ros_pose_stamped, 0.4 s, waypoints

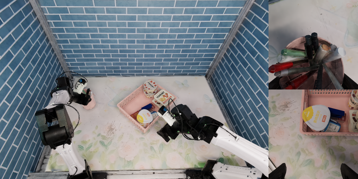R 209 -97 181, 41 41 -82, 70 -71 0, 92. L 457 386 108, 52 -23 -82, -39 -92 1, 89. Camera -115 77 874, 64 -2 -77, -2 -100 1
right_pose: {position: {x: 0.2093, y: -0.0971, z: 0.1811}, orientation: {x: -0.881, y: -0.363, z: -0.280, w: 0.114}}
right_gripper: {position: 0.0920}
left_pose: {position: {x: 0.4565, y: 0.3859, z: 0.1077}, orientation: {x: 0.935, y: -0.188, z: 0.294, w: 0.065}}
left_gripper: {position: 0.0892}

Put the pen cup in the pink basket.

right_pose: {position: {x: 0.2092, y: -0.0969, z: 0.1812}, orientation: {x: -0.881, y: -0.363, z: -0.280, w: 0.114}}
right_gripper: {position: 0.0922}
left_pose: {position: {x: 0.4787, y: 0.2557, z: 0.2135}, orientation: {x: 0.932, y: -0.199, z: 0.297, w: 0.068}}
left_gripper: {position: 0.0718}
